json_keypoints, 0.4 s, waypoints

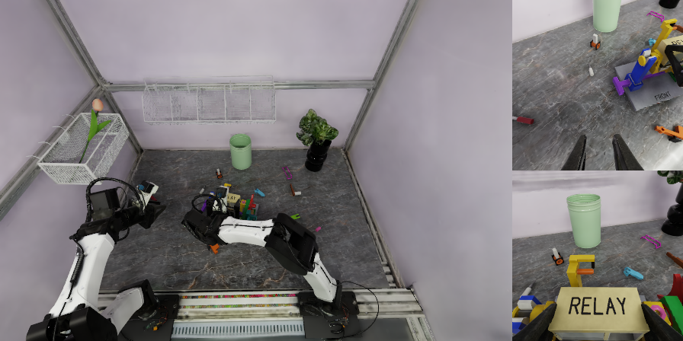R 336 44 144, 92 -24 -29, -26 -97 -1, 80. L 287 284 186, 67 -43 -61, -54 -84 -1, 23. Camera -117 -55 878, 63 -1 -77, -2 -100 0
{"right": {"points": [225.4, 73.6, 179.5, 349.3, 92.5, 144.9, 323.3, -3.9, 143.4]}, "left": {"points": [206.8, 334.9, 258.8, 275.6, 265.5, 185.8, 299.1, 302.0, 186.0]}}

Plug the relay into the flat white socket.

{"right": {"points": [199.0, 78.5, 193.2, 324.0, 101.4, 157.1, 294.7, -5.0, 156.9]}, "left": {"points": [206.7, 334.9, 258.7, 275.6, 265.4, 185.8, 299.3, 302.3, 186.2]}}
